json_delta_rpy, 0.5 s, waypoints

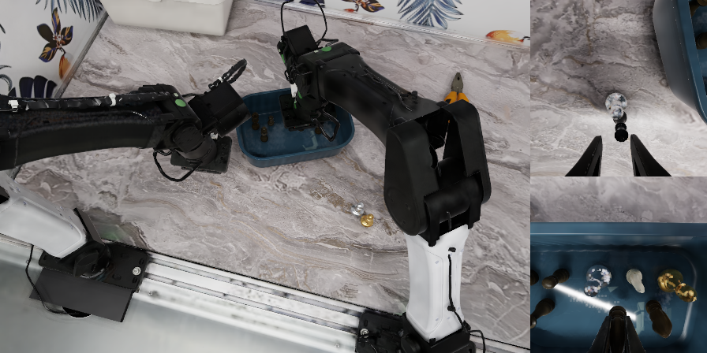R 379 -17 46, 20 9 -98, 43 -90 0, 12. L 237 143 57, 23 3 -97, 11 -99 0, 28. Camera -49 -50 722, 39 11 -92, 25 -97 -1

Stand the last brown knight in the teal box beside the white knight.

{"right": {"position": {"x": 1.7, "y": 0.6, "z": -15.8}, "rotation": {"roll": -0.1, "pitch": 0.1, "yaw": 0.1}, "grip": 0.00}, "left": {"position": {"x": 1.8, "y": -3.3, "z": -22.8}, "grip": 0.31}}
